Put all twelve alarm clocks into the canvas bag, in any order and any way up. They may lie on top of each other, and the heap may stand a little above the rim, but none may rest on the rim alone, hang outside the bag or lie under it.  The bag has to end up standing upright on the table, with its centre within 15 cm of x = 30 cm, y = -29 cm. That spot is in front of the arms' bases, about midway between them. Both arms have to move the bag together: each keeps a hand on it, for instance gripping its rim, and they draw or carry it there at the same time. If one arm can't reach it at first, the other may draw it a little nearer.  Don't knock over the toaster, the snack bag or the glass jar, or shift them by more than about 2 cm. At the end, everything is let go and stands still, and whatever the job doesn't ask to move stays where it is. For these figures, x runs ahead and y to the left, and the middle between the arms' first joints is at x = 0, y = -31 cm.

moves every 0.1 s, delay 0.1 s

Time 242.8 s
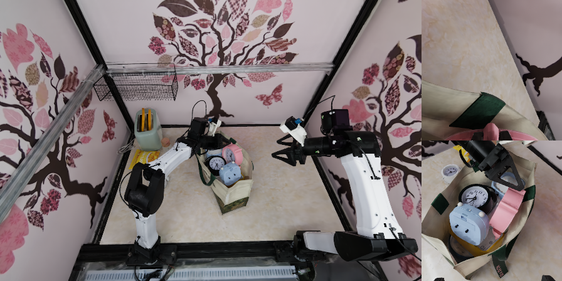C550 R553628347426558536548507588070 L516666384585543530553426458012

L498492503503499500490
L498493503
L498493503
L498493502
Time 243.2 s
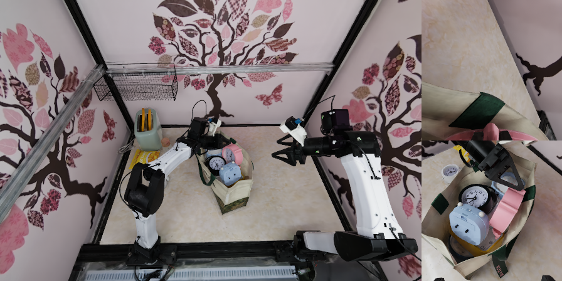C550 R553628347426558536548507588070 L516666384585543530553427457012

L498494502
L499495502
L500497501
L501498500
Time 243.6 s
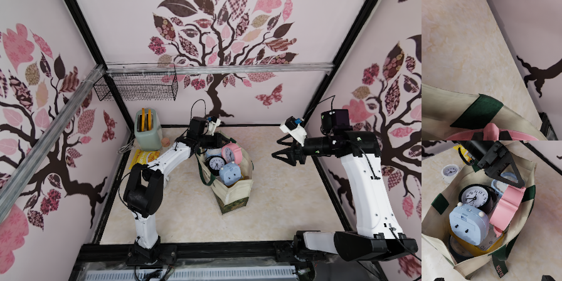C550 R553628347426558536548507588070 L515665384584543532553428456012

L501498500
L501498500
L501498500
L501498500
L501498500
L501498500
L501501500
L501504500
L501507500
L501509500
L501513499
L502515498
